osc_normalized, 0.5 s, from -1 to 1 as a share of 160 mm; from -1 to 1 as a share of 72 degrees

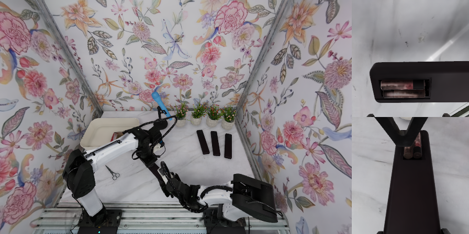R 170 3 84, 62 61 -50, 70 -71 0, 47. L 242 87 128, -1 0 -100, -72 -70 1, 58. Camera -112 -68 870, 68 0 -73, 0 -100 0

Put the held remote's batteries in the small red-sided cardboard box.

[0.000, 0.000, 0.000, 0.000, 0.000, 0.000, 0.98, 0.045, -0.004, -0.155, 0.000, 0.000, 0.000, -0.23]
